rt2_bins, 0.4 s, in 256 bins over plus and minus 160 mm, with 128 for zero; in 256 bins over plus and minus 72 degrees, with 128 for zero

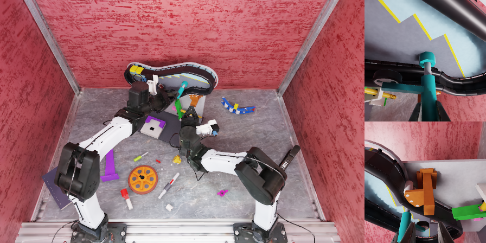R 426 -42 232, 99 -11 0, 0 1 -100, 25. L 471 25 278, 61 -76 -23, -19 -42 89, 17. Camera -132 21 962, 57 -3 -82, -1 -100 3

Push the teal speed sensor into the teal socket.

0 128 128 128 128 128 128 186 134 128 128 128 127 128 255
